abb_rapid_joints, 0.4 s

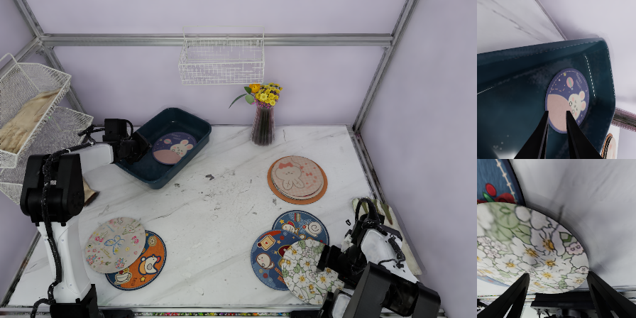R joints -29 67 28 -58 -10 -1, 119 -331 23, -3 21 -98, -46 -87 -17, 79. L joints 0 124 86 -7 12 -45, 564 272 67, 68 -21 -70, 41 -68 61, 23. Camera -129 -74 824, 64 1 -76, 0 -100 0
T_ROB_R: MoveAbsJ [-28.7,66.7,27.8,-57.9,-10.1,-1.3], vmax, fine, tool0;
T_ROB_R: g_MoveTo 79.1;
T_ROB_L: MoveAbsJ [0.1,124.3,85.5,-7.3,12.0,-45.3], vmax, fine, tool0;
T_ROB_L: g_MoveTo 22.6;

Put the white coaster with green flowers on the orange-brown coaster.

T_ROB_R: MoveAbsJ [-18.7,66.8,27.9,-56.1,-11.1,8.5], vmax, fine, tool0;
T_ROB_R: g_MoveTo 79.6;
